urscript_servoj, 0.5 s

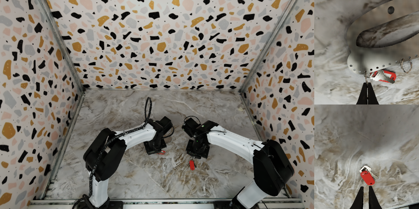R joints 36 95 65 -60 0 60, 226 -136 62, -1 -1 -100, -39 -92 1, 9. L joints -43 109 75 -52 0 -61, 264 61 35, 4 -5 -100, 32 -94 6, 2. Camera -115 75 875, 64 -2 -77, -1 -100 2
servoj([0.6296, 1.6652, 1.1270, -1.0495, -0.0074, 1.0407]) # right
rq_move(232) # right
servoj([-0.7554, 1.9094, 1.3144, -0.9129, 0.0060, -1.0717]) # left
rq_move(249) # left

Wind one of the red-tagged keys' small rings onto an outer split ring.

rq_move(234) # right
servoj([-0.7550, 1.9094, 1.3113, -0.9132, 0.0046, -1.0726]) # left
rq_move(245) # left
